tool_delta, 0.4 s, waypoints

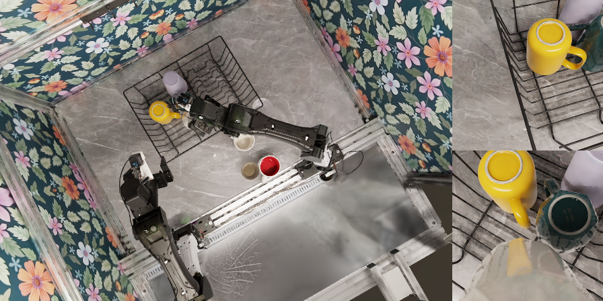R -105 978 176, -56 81 20, 46 9 88, 79. L -255 942 9, -16 66 73, 97 -2 24, 95. Camera 1216, 0 100 5, 100 0 0

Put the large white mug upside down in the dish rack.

R486500510496493496458 L496494498503498500501
